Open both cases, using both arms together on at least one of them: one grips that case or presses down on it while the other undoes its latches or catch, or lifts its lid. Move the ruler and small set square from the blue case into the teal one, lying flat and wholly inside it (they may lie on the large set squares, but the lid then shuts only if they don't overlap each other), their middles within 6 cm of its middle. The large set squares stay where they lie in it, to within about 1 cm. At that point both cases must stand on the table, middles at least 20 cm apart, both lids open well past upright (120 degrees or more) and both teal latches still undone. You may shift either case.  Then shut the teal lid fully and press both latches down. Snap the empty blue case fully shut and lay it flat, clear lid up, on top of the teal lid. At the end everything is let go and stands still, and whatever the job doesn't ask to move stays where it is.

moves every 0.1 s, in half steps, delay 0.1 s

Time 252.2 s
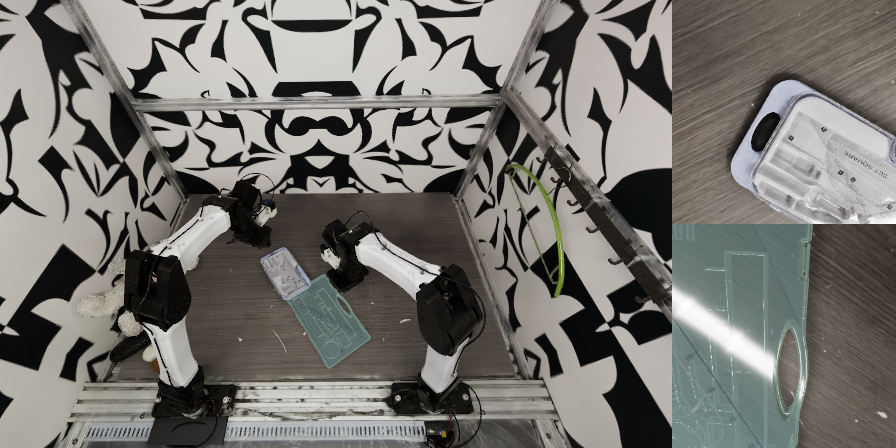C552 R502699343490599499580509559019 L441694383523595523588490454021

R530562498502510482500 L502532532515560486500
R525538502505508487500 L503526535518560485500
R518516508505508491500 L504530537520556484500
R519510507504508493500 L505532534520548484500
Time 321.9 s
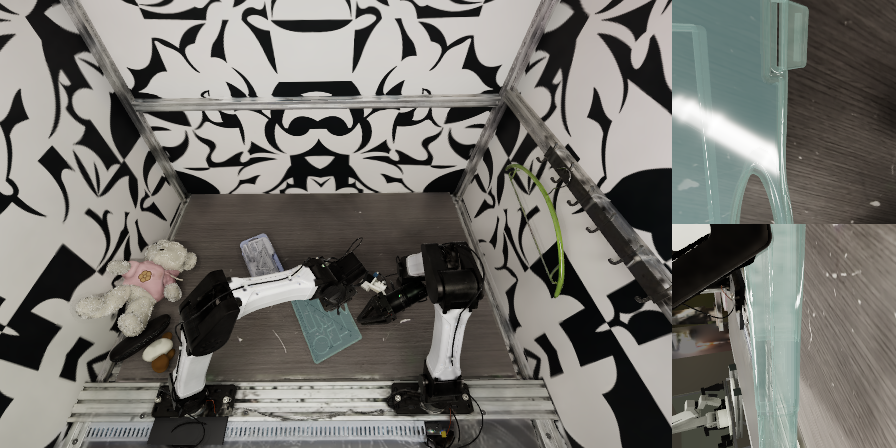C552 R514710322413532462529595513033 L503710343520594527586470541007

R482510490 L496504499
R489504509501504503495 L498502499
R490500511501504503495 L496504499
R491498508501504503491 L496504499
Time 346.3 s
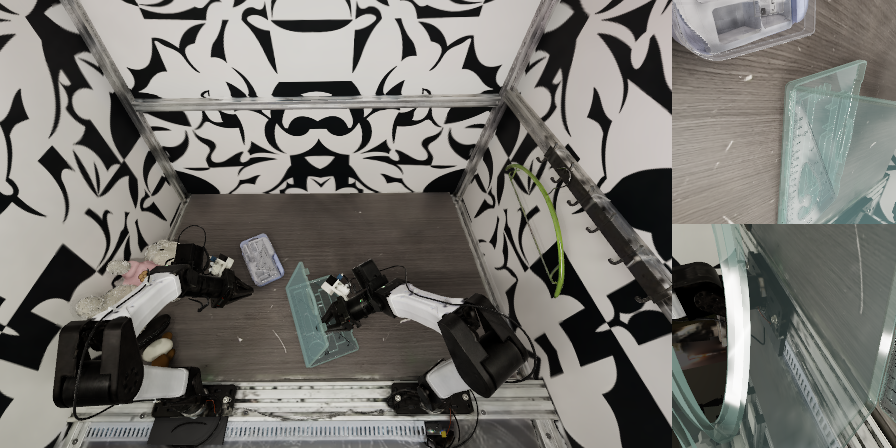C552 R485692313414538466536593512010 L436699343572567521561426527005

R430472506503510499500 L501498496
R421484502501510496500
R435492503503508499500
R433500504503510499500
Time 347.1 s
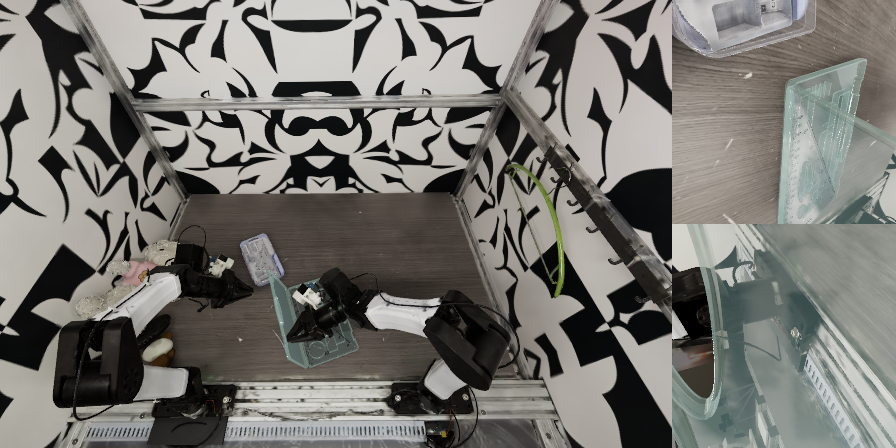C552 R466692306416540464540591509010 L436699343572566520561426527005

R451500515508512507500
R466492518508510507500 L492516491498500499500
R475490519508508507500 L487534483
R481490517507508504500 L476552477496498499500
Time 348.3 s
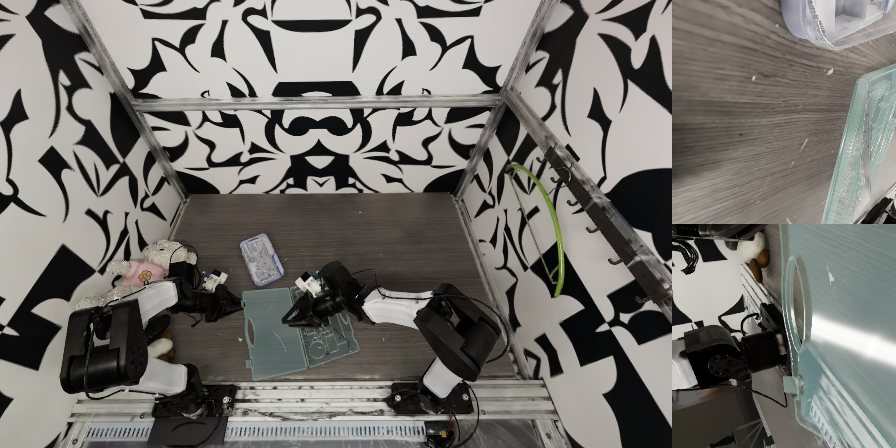C552 R464690319411539478539592505040 L428713338572566520561426528005

R503510577508516496500 L490542492
R495518575509512492500 L492536493
R486518578513508492500 L493534496
R479516592517508493500 L492540491501500496500
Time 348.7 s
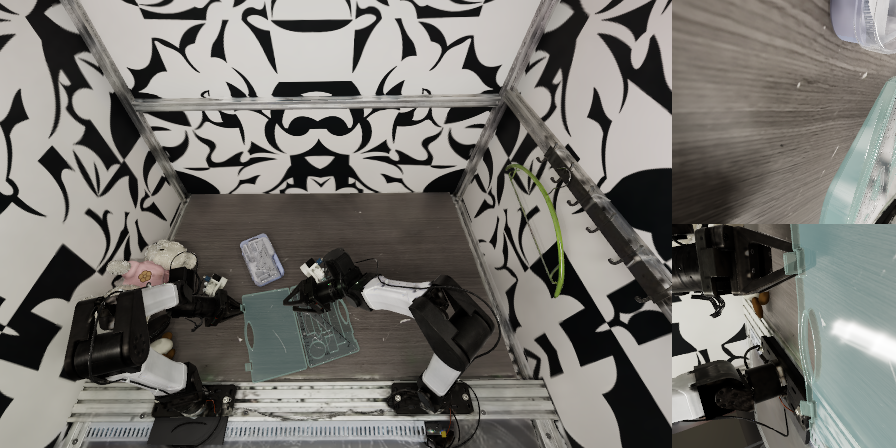C552 R465691330410541484542591503040 L427717337572566520561426528005

R481518599520508492500 L482536492
R483524600520508490500 L472530495
R481524597518506489500 L466522499503502497500
R480526595518506489500 L465512496
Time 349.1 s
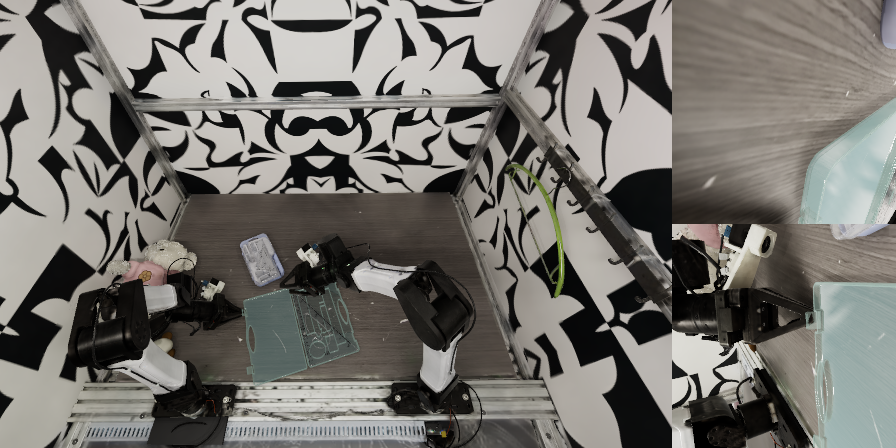C552 R461693344411545489544589507040 L424722336573565521559424528005

R482528595519506488500 L459510490501504504500
R483528593519506488500 L460508480496504505500
R483528592517506487500 L476480483496504507500
R485530592517506489500 L491452490496504507500
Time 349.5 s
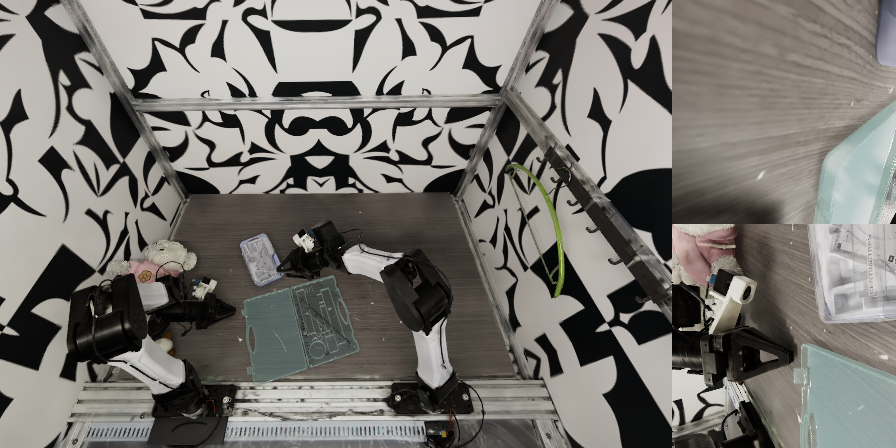C552 R456695360413549495548587514040 L417721337573564525559423524005

R485532592517506487500 L501428498497504509500
R492530567512504489500 L500442500496502507500
R492530567513504487500 L500476519487498513500
R490530573513506487500 L496510535476490515500
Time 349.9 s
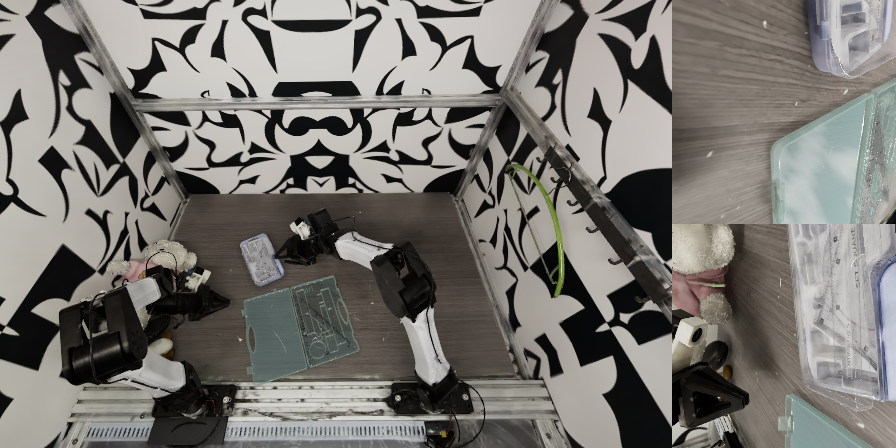C552 R454697370414552498550585517040 L416710340570566528563425519005

R484532590515506488500 L494522555474486521500
R486536597515508486500 L483524573478480526500
R488540597515508486500 L478526581483476530500
R490540592513506486500 L476526583484476533500
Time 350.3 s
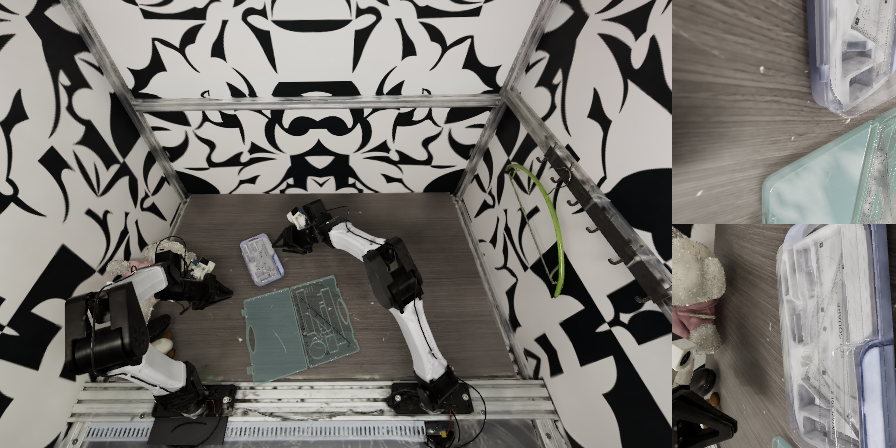C552 R450698383416554502553582522040 L417710348564573524568432526005

R485552567511504487500 L474526588486474533500
R481566544509502486500 L472528594486474535500
R479574524506502487500 L473528586488474534500
R485588514504502489500 L480542578490476530500
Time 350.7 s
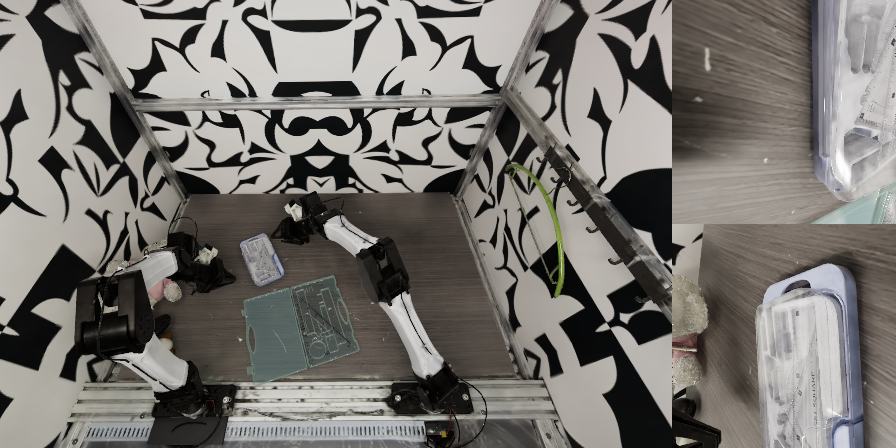C552 R447703393418557506556579525040 L416712362551582525575443533005

R484598499503502491500 L485556567490478528500
R485578495504502493500 L488552549490482522500
R488556498506502496500 L494566523490486516500
R490538503505502498500 L499572504492488512500
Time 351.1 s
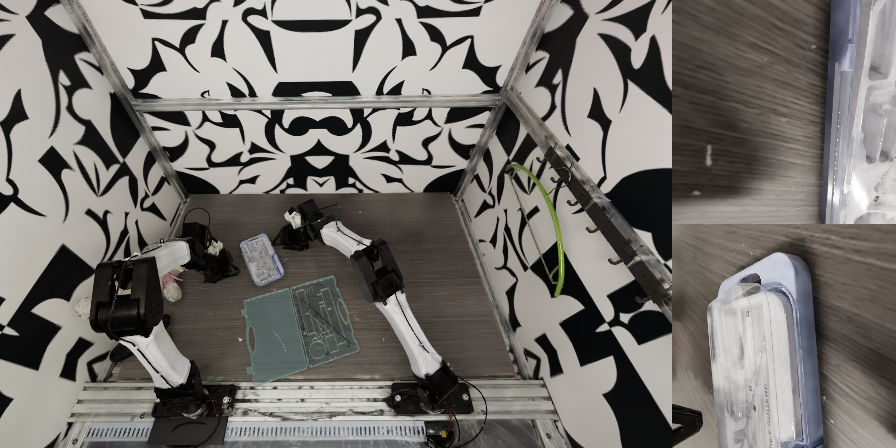C552 R446713392420560505559577524040 L416717370541588524579452540005

R493526508507502498500 L500566500492490510500
R497508514508504501500 L500554494491492508500
R498492518510502501500 L494536498494492506500
R499484521511502504500 L492532497496494507500
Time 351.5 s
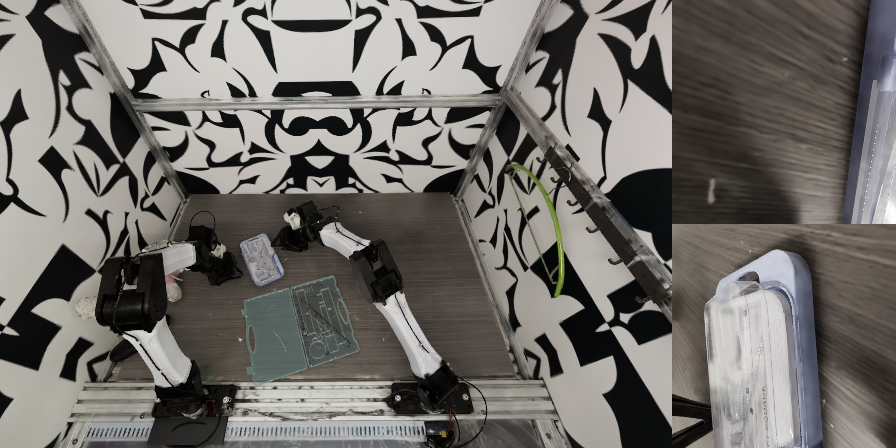C552 R445713392420559506559577525040 L416722370539589524579454542005

R500486519512502502500 L491522501496494505500
R498486518512502502500 L490514503498494506500
R497486516512502502500 L489510507500494506500
R497486516511502504500 L489506509501494504500
R497486516511502504500 L487500513502492505500
R495486515510502501500 L486496516505492504500
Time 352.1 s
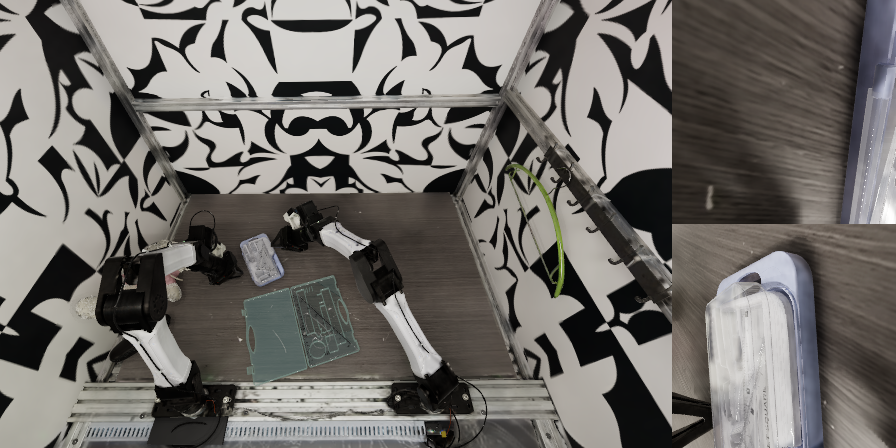C552 R445713393420559506558577526040 L416722371539589525579454541005

R495488513510502501500 L487490519505492504500
R497488514510502501500 L487488519507494504500
R497488514510502501500 L489488519505494504500
R497488514510502501500 L489488519505494504500
R497488514510502501500 L490490518505494504500
R499488515510502501500 L489492513505494504500
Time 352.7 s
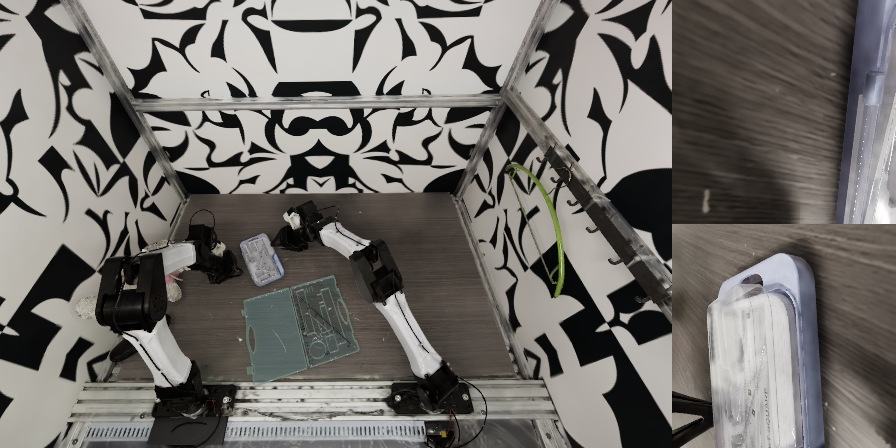C552 R445713393419559506558577526040 L416721372539588526578454541005

R499488515510502501500 L490494511503494503500
R497488514510502501500 L490494511503494503500
R497488514508502503500 L490494511503494503500
R497488514508502503500 L490494511503494503500
R497488514508502503500 L490494511503494503500
R495488513508502503500 L490494511503494503500
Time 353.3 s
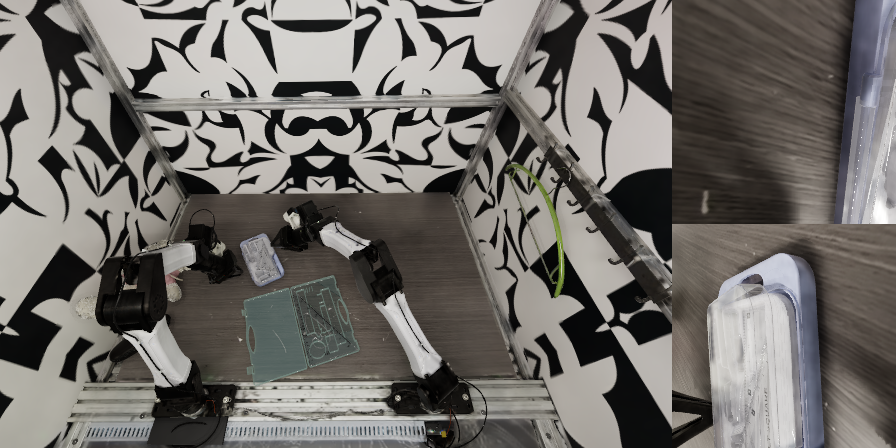C552 R445713393419559506558577526040 L416721372539588526578454541005

R495488513508502503500 L490494511503494503500
R496488511508502503500 L490494511503496503500
R496490511508502501500 L490496509
R496490511508502501500 L491498508
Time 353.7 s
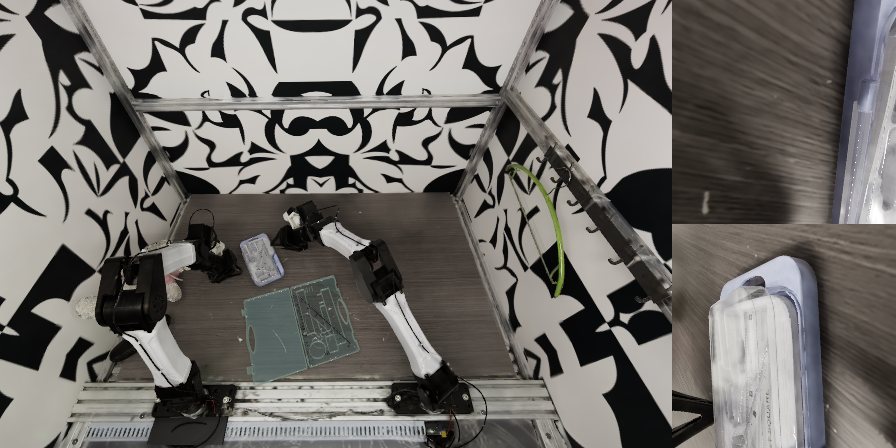C552 R445712393419559506558577527040 L416721373538588527578453542005

R499490510506502500500 L492498506
R499490510506502502500 L494498506
R499490510506502502500 L494500506
R497490509506502502500 L494498506
R497490509506502502500 L494498506
R497490509506502502500 L494498506
R497490509506502500500 L494498506
R497492509506502500500 L494498506
R499492508 L494498504
R499492508 L494500504
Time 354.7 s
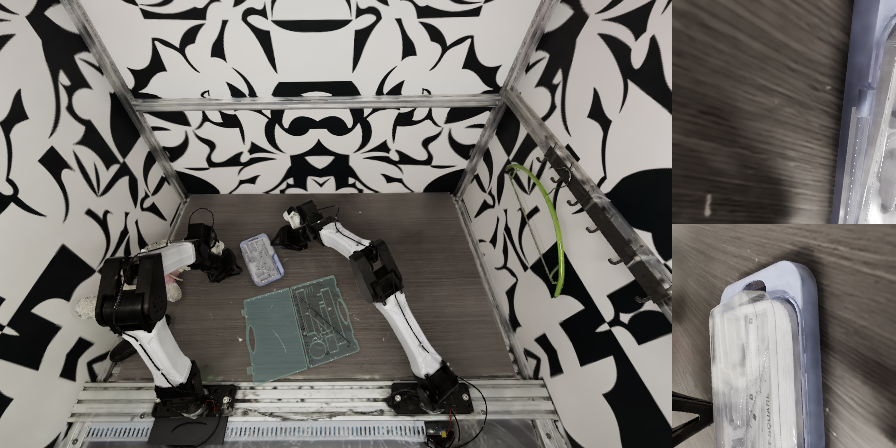C552 R445712393419559507558577527040 L415721373537589528578454542005

R499492508 L497500501
R497492508
R498492506
R498492506
R485500506506498502500 L510518501497498503500
R472508503506492502500 L522536503494494504500
R467506503506494502500 L527536507494496504500
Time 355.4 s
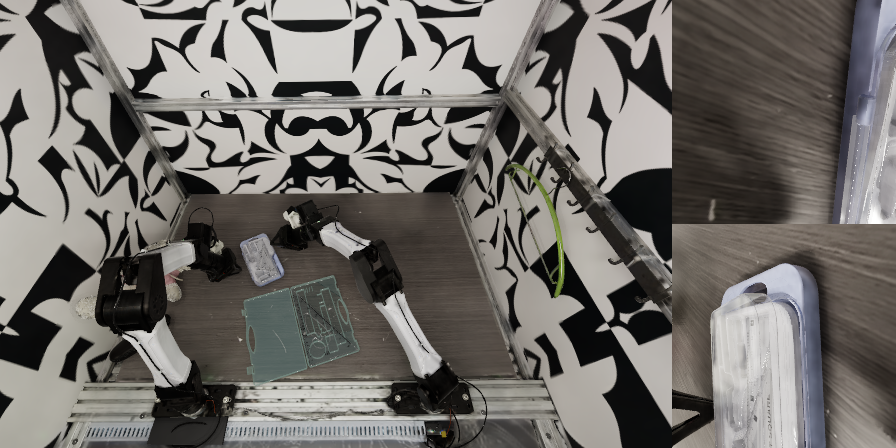C552 R445711394419558508558577529040 L415721374536589529578455543005

R470524496503498499500 L530536504493498502500
R474540478496498494500 L522534499491500501500
R471542475496498494500 L514530496491500501500
R474540476494500494500 L510526497494500500500
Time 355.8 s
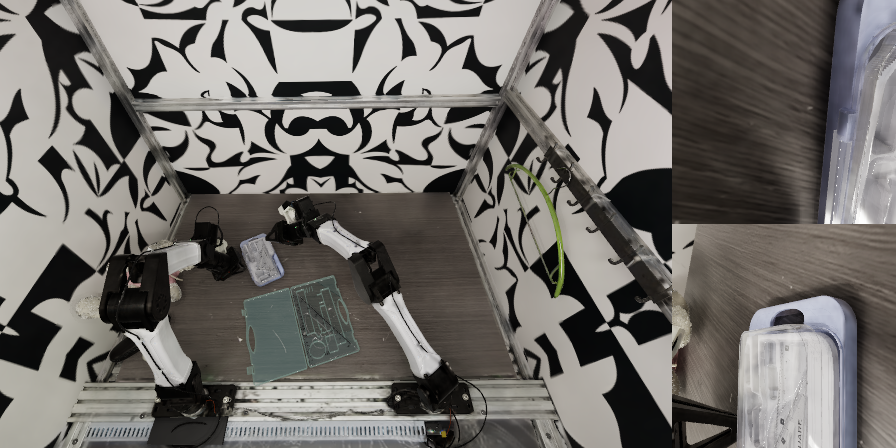C552 R441708395417555510555576533040 L418722376534589530578455545005

R477536480492502493500 L512526496494502500500
R478524484492504493500 L511526493494502500500
R477516486493504496500 L511528491492502499500
R476510483493502496500 L511528491492502499500
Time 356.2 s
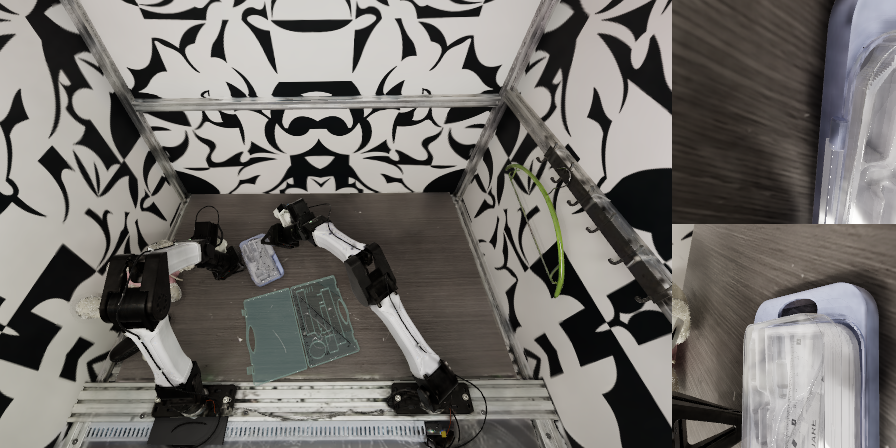C552 R437708393418556509556576534040 L418722376533589531577455545005

R474506478491502495500 L512528489492502499500
R472486478494504498500 L512528489491504501500
R472474476496504501500 L512528489491504501500
R473474474495508502500 L505528480490502499500
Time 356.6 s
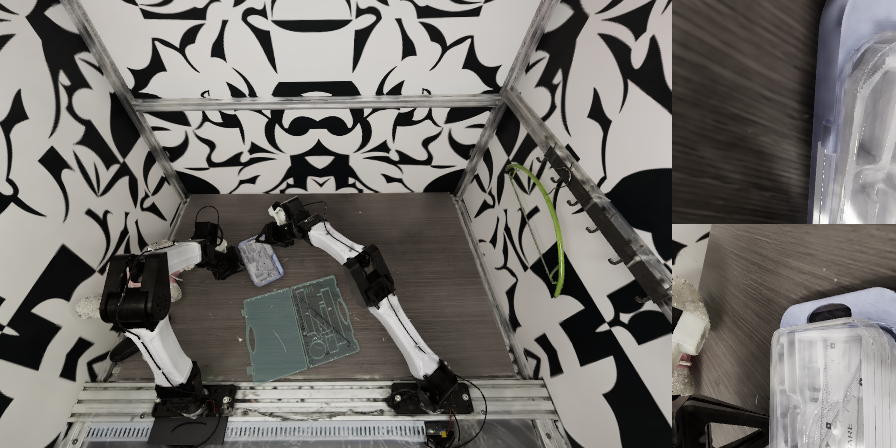C552 R433704391417556509555576534040 L418722377533589531577455545005

R471462475496508505500 L498528470489502496500
R468450476499510508510 L482502473492502497500
R464438481502510511510 L469478474496502499500
R464434481502510511506 L458456479499502497500
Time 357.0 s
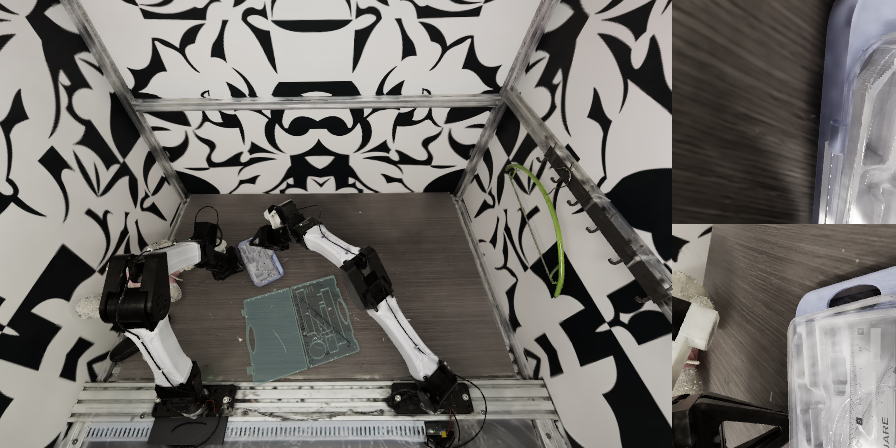C552 R429703387417555510555578530050 L415721376533589531576456547005

R455434478504512514505 L449454495
R447438471503512516505 L446464509496506499500
R442446467503514516500 L444468515496506499500
R438454466502514518500 L449476512492506499500
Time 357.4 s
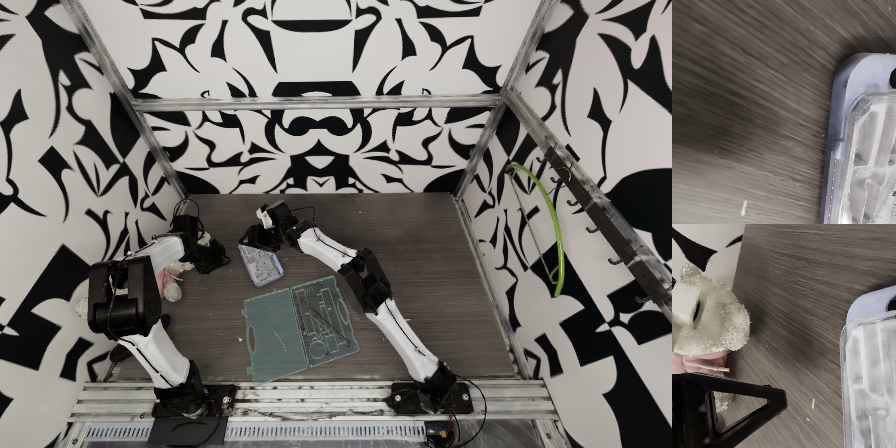C552 R423697384415551513553580529054 L405711379531588536575454547005

R452460475501514515500 L466494501489506496500
R449480482502512511500 L489514488487508495500
R445496487501510509500 L508530477485510495500
R448504486500510506500 L516534478486510493500
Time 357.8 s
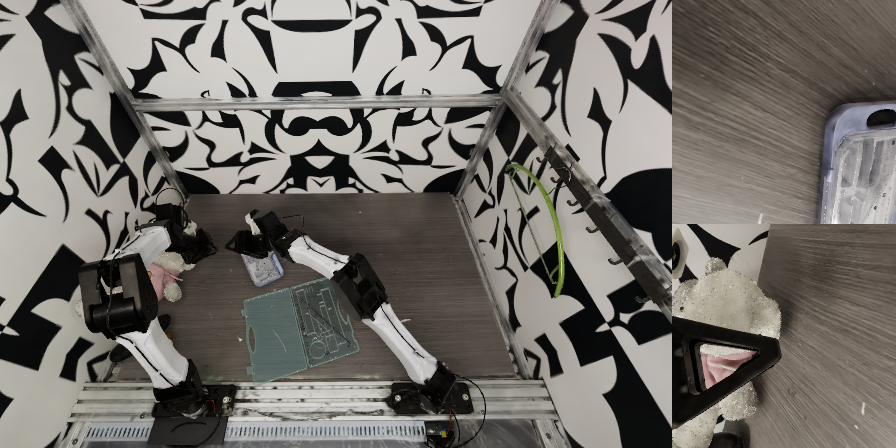C552 R415695378413547515549582528054 L397705383529588539576455547005

R451522483499508502500 L515532482487508494500
R469542485495506496500 L510542478486506497500
R483544494495506496500 L509542480486506497500
R495538502495506496500 L509540480486506497500
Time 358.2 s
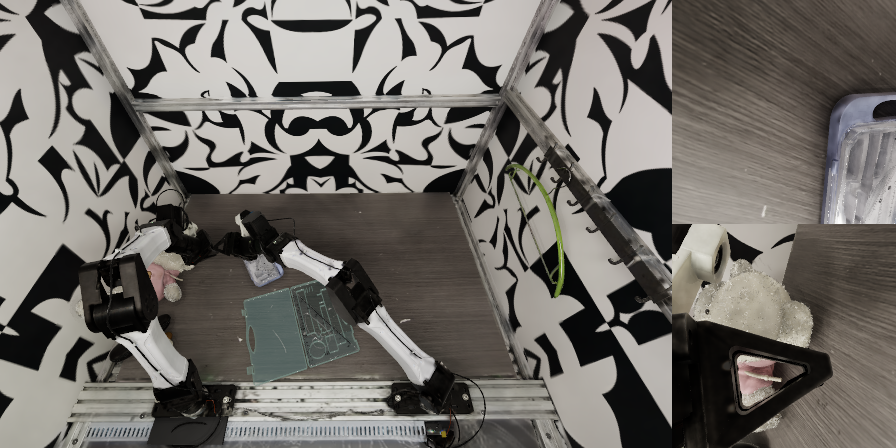C552 R408693375412544517547583529054 L398705382529588537576455547005

R498530506495506496500 L509540480486506497500
R499528504497504497500 L509540480488506498500
R499528504497504497500 L508540482488506498500
R499530504497504497500 L508540482488506498500
R499528504497504497500 L508540482488506498500
R499530504497504497500 L508540482488506498500
R499530504497504497500 L508540482488506498500
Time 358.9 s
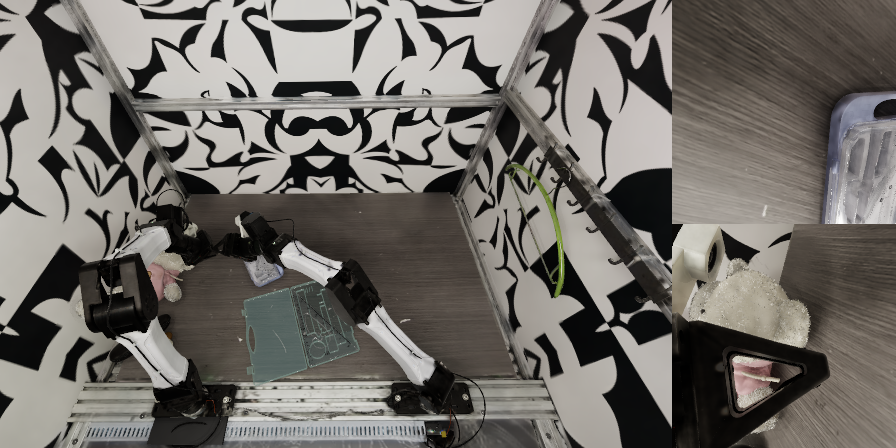C552 R408694375412544517547583528054 L398706382529588536576455547005

R499530504497504497500 L508536482489504496500
R499530504497504497500 L507524486491504497500
R499528504497504497500 L507508492
R499528504497504497500 L506500496
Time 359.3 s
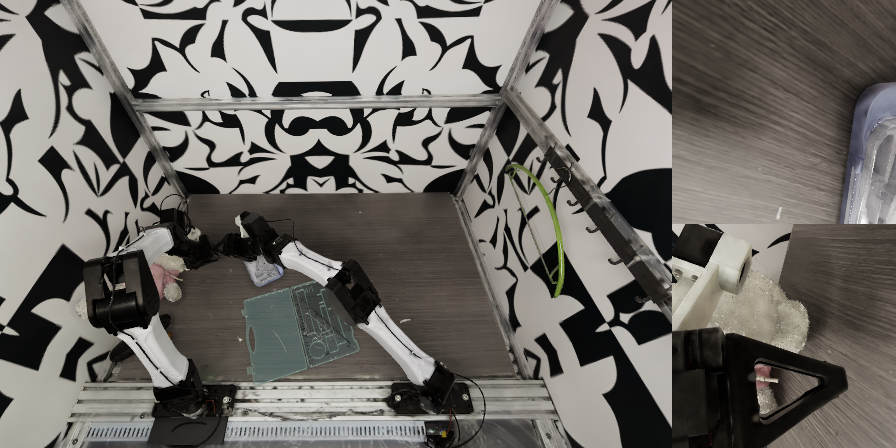C552 R408694375412545517548583528054 L398710380530590532577457548005

R497522501 L505498498
R497514501 L504498499
R497510501 L504498499
R498510499 L504498499
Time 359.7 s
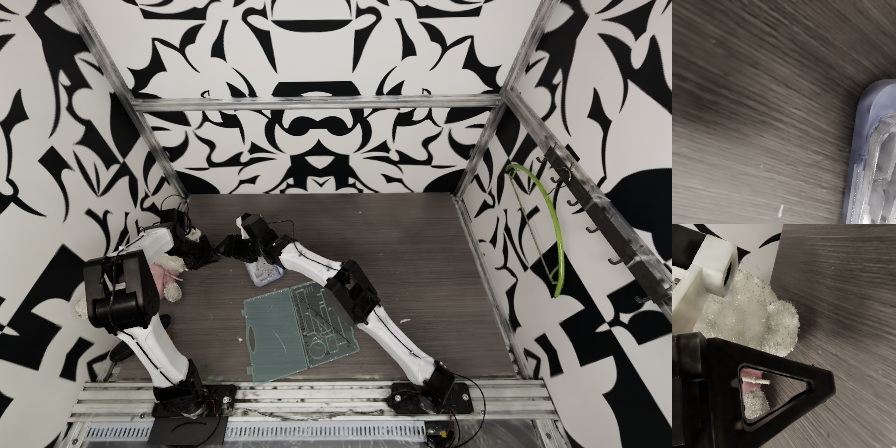C552 R408696376413546518549583527054 L398711379531590531577457547005

R498508499 L504498499
R498510499 L504498499
R498510499 L504498501
R498510499 L504498501
R498508499 L503498503
R498510499 L503496503
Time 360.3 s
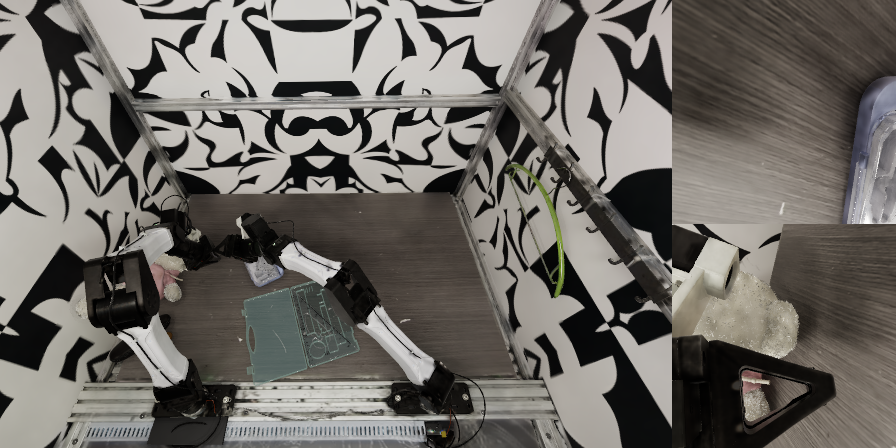C552 R408696376413546518549583527054 L399711379531590530577458548005

R498508499 L501496503
R496508499 L501496503
R498510499 L502496505
R496508499 L502496505
R496508499 L502496505
R496508499 L502496505
R496508499 L502496505
R496506499 L501496504
R496504499 L501496504
L501496504
L502496505
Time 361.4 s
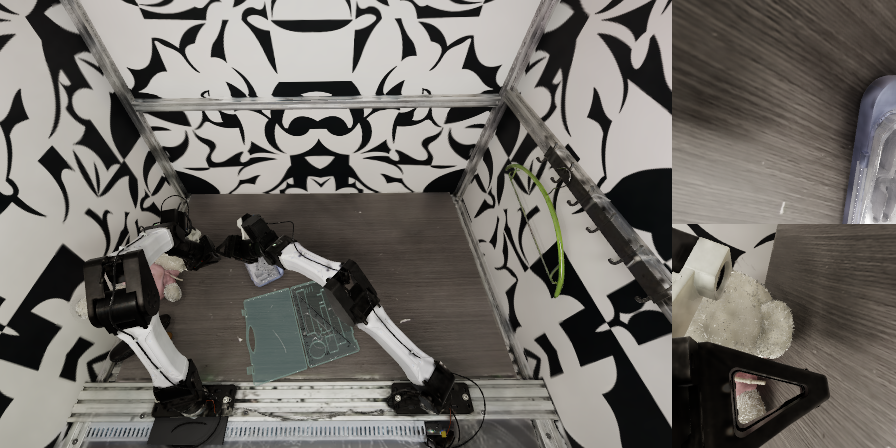C552 R408698376413546518550583526054 L399711379531590530577458548005

L502496505
L501496504
L501496504
L501496504
R498498499 L501496504
R499496497 L501496504
L501496504
L501496504
R523508512496494492495 L501496504502500501540
R548520527494486485495 L501498503502500501540
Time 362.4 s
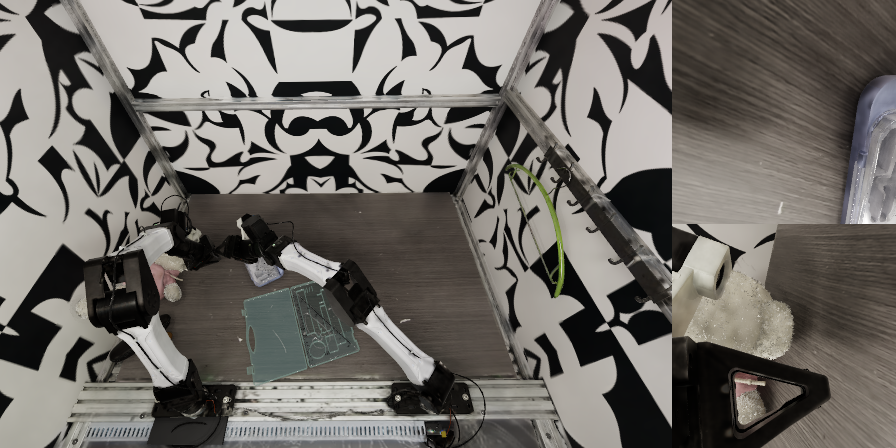C552 R408697376413546518550583526054 L399711379531590530577457548013

R564526535494484481491 L499498502502498501524
R579534534494480481491 L503498503
R592540534493480478493
R586532527493480483500
